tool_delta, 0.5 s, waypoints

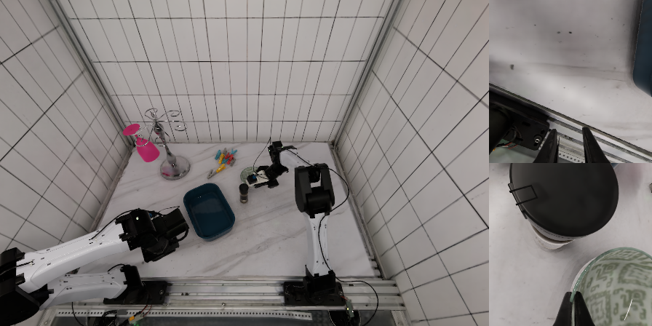R 52 818 567, -56 82 -4, -41 -24 88, 5. L -270 745 257, -8 98 17, 88 -1 47, 22. Camera 870, -1 76 65, 100 1 0

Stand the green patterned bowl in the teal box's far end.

R592566432490494515495 L500500500500500500501
